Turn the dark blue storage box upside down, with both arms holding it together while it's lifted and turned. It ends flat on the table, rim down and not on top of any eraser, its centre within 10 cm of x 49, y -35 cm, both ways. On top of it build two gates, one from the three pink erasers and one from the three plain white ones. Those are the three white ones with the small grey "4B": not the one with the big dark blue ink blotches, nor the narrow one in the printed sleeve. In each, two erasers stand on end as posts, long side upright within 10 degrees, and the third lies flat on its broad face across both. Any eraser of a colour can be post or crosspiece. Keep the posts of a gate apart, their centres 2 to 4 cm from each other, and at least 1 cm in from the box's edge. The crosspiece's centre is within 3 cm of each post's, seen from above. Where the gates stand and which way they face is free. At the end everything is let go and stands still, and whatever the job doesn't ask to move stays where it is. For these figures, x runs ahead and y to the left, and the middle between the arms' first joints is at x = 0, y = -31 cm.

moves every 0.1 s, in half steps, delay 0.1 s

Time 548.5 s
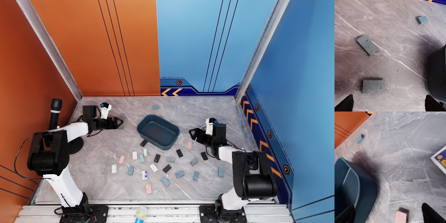C549 R537696379451554568574568499083 L425698402551567555586460470085

R426494480463476548500 L575498499465544462495
R427490481463476548500 L575498494467544461500
R430490482464474546500 L581496489466544460500
R434492480463474544500 L584494482466546460500
R438498480461476541500 L584494478465544458500
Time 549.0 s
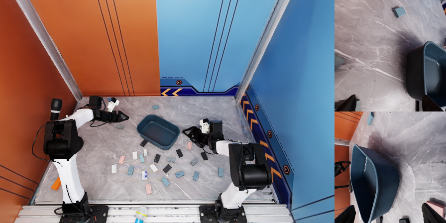C549 R526698377430551549554584490083 L437699407573562529568438461081

R442502478460478539500 L580494471465540458500
R457500481470482528500 L558494465471530466500
R466496485476486523500 L551494460471524468500
R475492489482488517500 L544492464472520470500
R475494493483490514500 L543492474474518471500
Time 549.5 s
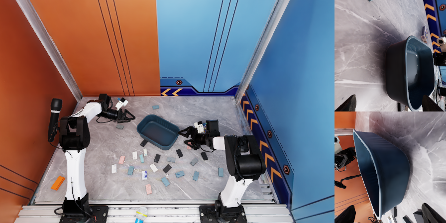C549 R519700374419547535542588479083 L448701405586551507550422463081

R480496493485492511500 L538494474476514474500
R483498494487492510500 L534496471478512481500
R485496494489492509500 L528494473478510485500
R485496497491492508500 L527494478481508488500
R486494496491494508500 L523496480482506489500
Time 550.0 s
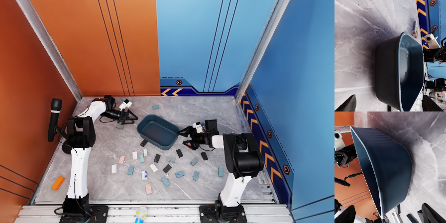C549 R518701374417546531539588474083 L453702403589545497542415468081

R486494496492494507500 L522500478481506490500
R488494495494494506500 L521500484483506491500
R488494495497494506500 L517498486486506492500
R489494497497494506500 L514494485488504491500
R489494497497494506500 L512492484491502492500
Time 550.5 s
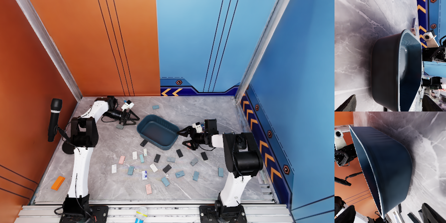C549 R517701374416546529538588473083 L455703402589545493541413473081

R490494499498496504500 L511492487492502491500
R495494498 L509492488494502490500
R496498498 L510490490495502491500
L508494491495502491500
L508496493497502495500
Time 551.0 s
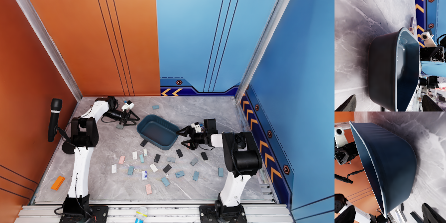C549 R516700373415544527537589473083 L455702401590542491539412474081

L504500495
hold
L498504501
L498504501
hold
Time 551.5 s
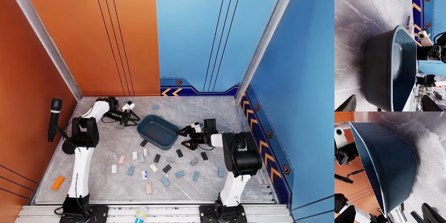C549 R516700373415544527537589472083 L456702400591540490537411475081

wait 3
R498508505 L505510502
R497516511 L511524503
R491528517 L519536496
R484538521 L524546489
R477534524 L531542485
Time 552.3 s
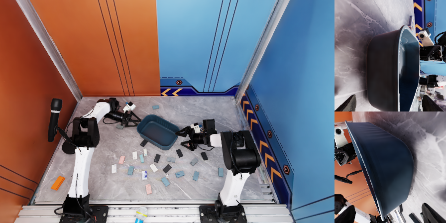C549 R514704374414545526537588471083 L458708399591541489537410475081

R476526530506502499500 L531522489
R481514531509504500500 L525512495505498504500
R483508530508504498500 L526516492505500509500
R487512526505504497500 L523518492503500510500
R486512524 L519518489501500511500
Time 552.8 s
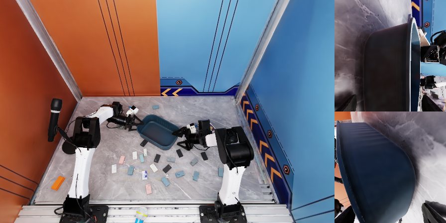C549 R510706377414544526537589473082 L463709397593535490532409476080

R489514520 L518520487501500513500
R488514519 L517520486501498513500
R489514518 L519520485499498514500
R491514517 L517520486499498514500
R496514514 L511520491499498514500
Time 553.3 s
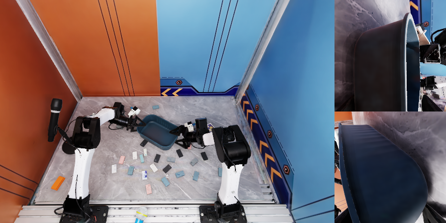C549 R506706379414543526537589474082 L466709395593535490532409474079

R500514509 L505520493499498514500
R502514508 L503520494497500515500
R502514508 L502520492499500514500
R502514508 L503520494499500514500
R502514508 L504518491498500513500
R502514508 L504518491498500513500
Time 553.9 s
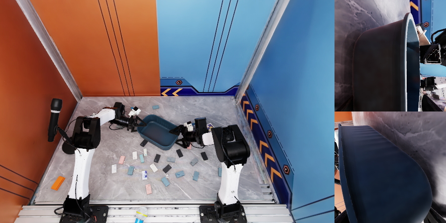C549 R506706380414543526536589473082 L466709395593535491532409475079

R501514506 L505518493498500513500
R502514503 L504518491498500513500
R503514501 L502518492498500513500
R503514501 L502518492500500512500
R503514501 L504518491500500512500
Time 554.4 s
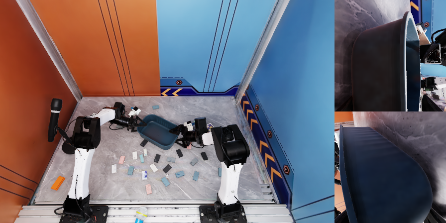C549 R506706380414543527536589474082 L466709395593535491532409475079

R503514501498502497495 L504518491500500512495
R503514501498502497495 L502518492498500513495
R503512501499502498495 L502518492498500513495
R502510499499502498495 L502516492497500511495
R502508499499502498495 L504514491496500509495
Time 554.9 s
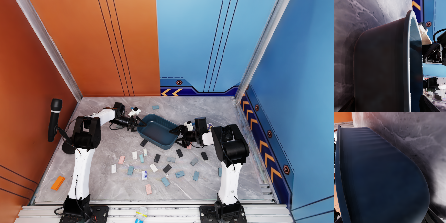C549 R506707381414543527536589473074 L466710396592538491534410474071

R502506499499502498495 L502512492495500507495
R502504499499500498495 L502510492497500506495
R501504497499500498495 L503508494496500505495
R501502497500500500495 L503506494497500502495
R501500497500500500495 L503504494497500502495
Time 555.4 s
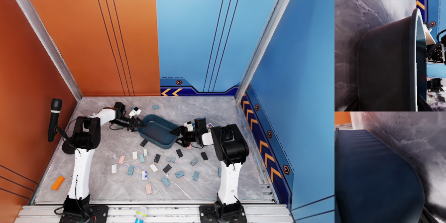C549 R507708381415544528537589473066 L466711396591541492537411473062

R500500496500498500495 L505502493496502500495
R500498496500498500495 L505500493496502500495
R497496495501498502495 L504498491495502498495
R497494495501498502495 L503496494496502498495
R498494497502496503495 L504496495498502497495
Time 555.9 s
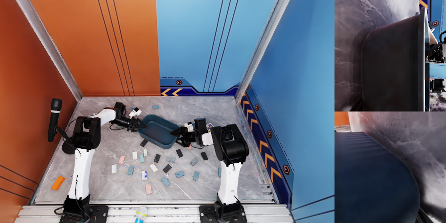C549 R507709381416546528538588471057 L466712395590543491539412474053

R496492498502496503495 L502494496498500497495
R497490499504498502495 L502492499500500496495
R497492499504498502495 L501492502501500493495
R498490501502498503495 L501490502501500493495
R498490501502498503495 L501492502502500495495
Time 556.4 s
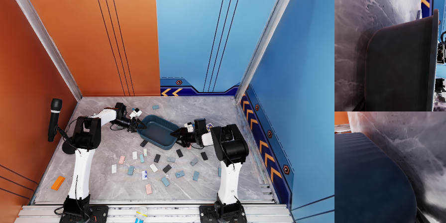C549 R507710380416546528539588472053 L466712394590543491540412475050

R499468507510498501508 L501468506508500491508
R500446512519496501500 L502446508516502488500
R501426518532494500500 L501428511526504485500
R501410527546492499500 L502408515536504482500
R502396536559490499500 L503392521548506480500
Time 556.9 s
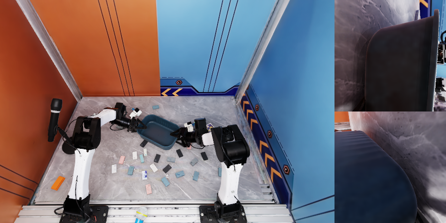C549 R507706380415545528540589478053 L466710395590542492538412472050

R505392541565488498500 L501388522554508478500
R504394544570488497500 L504392523558510476500
R505396545572488498500 L505396520560510475500
R506398547574486497500 L504400519560512475500
R506396547579486497500 L503400517561514474500
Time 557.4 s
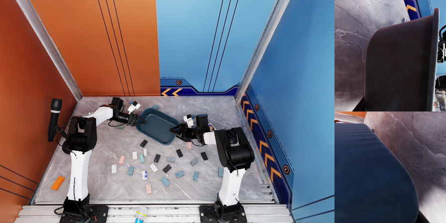C549 R507697383415540533544589506053 L467699399592539500534420450050

R507394549581486498500 L504402516563516473500
R506394547584484498500 L502404512565518472500
R506396543586482497500 L503408510567518472500
R504398539588480496500 L501412506567520472500
R505402536589478495500 L501416502565520472500
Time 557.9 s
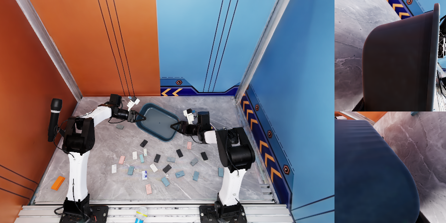C549 R508691388415534540548581534054 L468691403594534506528437427051

R504404535592476496500 L499420503565522472508
R502410531594472495500 L499426498566522474500
R500414528594470495508 L498432497567522476500
R499418523593468493500 L497438495565522477508
R498416517593468493500 L496438493566524479500
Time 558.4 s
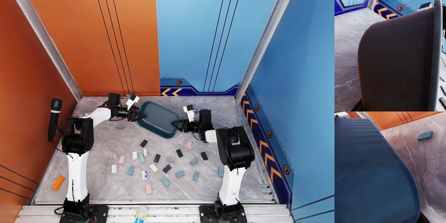C549 R509687393415527544551562560055 L469687406596527510520461410053

R496418514595466492500 L497438490566524479500
R496422509592464492500 L496444489565524481508
R496426505592462492508 L495448487566524483500
R495424503593462489500 L495448487567524485508
R495428498591462490500 L495452487567522485500
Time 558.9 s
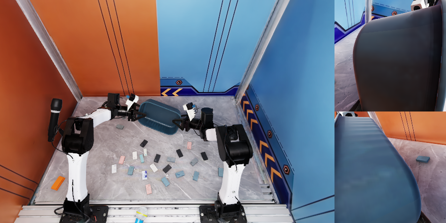C549 R510684397413519546549533580057 L470682408597521511513489401057

R493432495590462488500 L495456487567522485508
R493436492589462486508 L493458488567522488500
R491438489589460486500 L493458488569522488508
R492444486588462485500 L492462491569520491500
R492450486585462484500 L493468492569518493508
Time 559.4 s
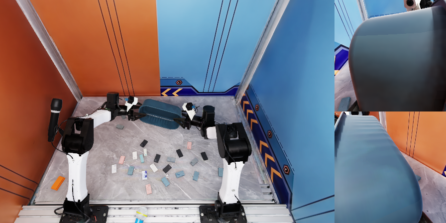C549 R511680400411512544543497590058 L470679408598516510507520402060

R493458483582464483508 L493476495569516493500
R493466483580464482500 L494480497570514495508
R494476481577466482500 L493490499569512496500
R495484482576466480508 L492498502567510497508
R495496482573468479500 L491506505568508498500
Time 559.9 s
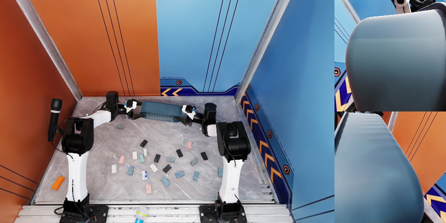C549 R511676401408506539533459585060 L471676406599512507501550414063

R496508484571470478500 L490514510568506498508
R497522483567472480508 L489522513566504499500
R497530483566474479500 L489526513564502500508
R497538483566474479500 L487528514564502500500
R500542488566476479508 L487528517565500502500
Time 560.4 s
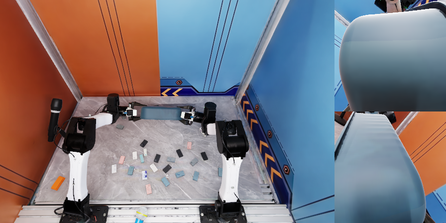C549 R511679401406505533520429567062 L471681406599510507497576435066

R501550490566478479500 L486532520565498502508
R503558494566482479508 L486538520565498502500
R503566498565486477500 L485546522565496502500
R505566502562490479508 L485544522564496503508
R505550504550494483500 L486528520549494502500
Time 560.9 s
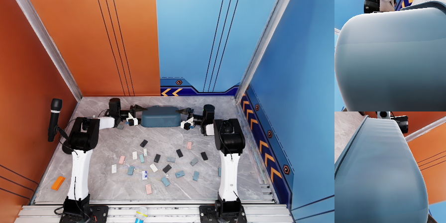C549 R510688399403506525505409540066 L471690406599509507495593463068

R508544509544496484508 L484522521545494502500
R508540514540500486500 L485518522543492503500
R510540517538502486500 L485520522539492503500
R511540519533506488508 L485524522533490502500
R512532521524508489500 L485516522524490502500
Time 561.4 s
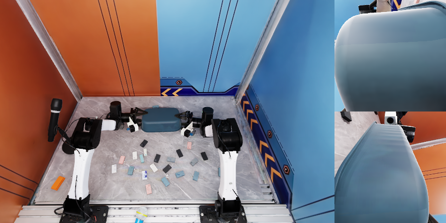C549 R510694398402506520498402520067 L471695405599508508494598484068

R511528524524508489500 L485514522522490502508
R511528524524508489500 L485514522523488503500
R512532525524510489500 L483518523523488503500
R511532524519510489500 L485520522518488504500
R511532524517510490500 L485518522515488503500
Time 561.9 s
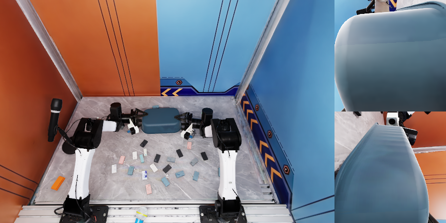C549 R510697398402507520495401509068 L471697405599507508493600495069

R511528524517510490500 L485514522515488503500
R511524524514512492500 L483512523513486502500
R513522523511512491500 L485510522508486502500
R513520523508512493508 L485508522505486502500
R513520523506512494500 L483508523504488502500
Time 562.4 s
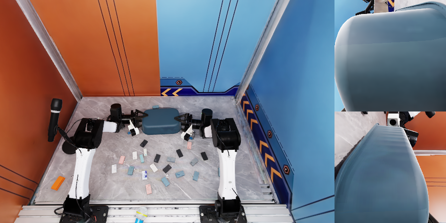C549 R510698398402507519494400504068 L471698405599507509493600501069

R511520524505512493500 L483508523504486502500
R510518522503512494500 L485508522501488502500
R512514521502512495500 L487502521501490502500
R511510519500512496500 L488502519498490501500
R511510519500512496500 L489500518498490501500
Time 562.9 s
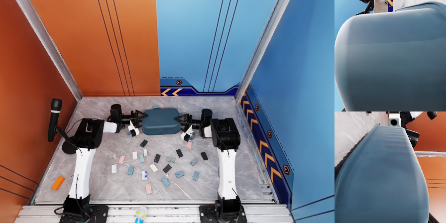C549 R510700398402507519493400501068 L471699405599507509493600503069

R510506517501512497500 L489498518498492501500
R509506516499510498500 L490498515498492501500
R510506513499510498500 L489498513498492501500
R509506511497508499500 L491498512498494501500
R508504507497506499508 L490496510
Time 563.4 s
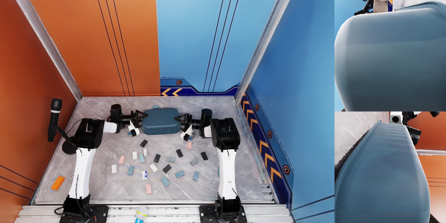C549 R510700399403508522491400500069 L471700406599507511492600502069

R507504505 L492496509
R506502503 L493496508
R507502501 L492494507
R506502499 L492494507
R505500497 L492494507
